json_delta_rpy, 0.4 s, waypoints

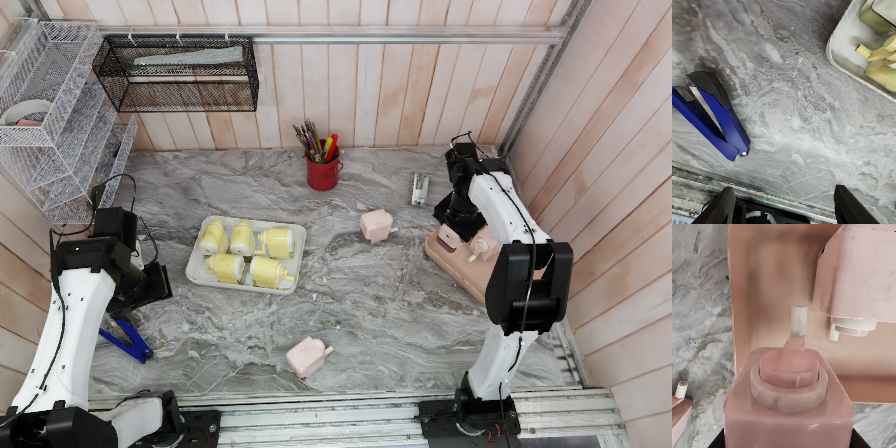R 383 -324 119, 13 -12 -98, -77 -64 -2, 54. L 217 330 168, 17 6 -98, 34 -94 0, 66. Camera -125 -12 932, 55 -3 -83, -4 -100 1

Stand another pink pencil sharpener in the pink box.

{"right": {"position": {"x": 11.9, "y": -13.5, "z": -50.7}, "rotation": {"roll": 0.0, "pitch": 0.2, "yaw": -1.4}, "grip": 0.15}, "left": {"position": {"x": 0.1, "y": 0.1, "z": 0.0}, "grip": 0.71}}
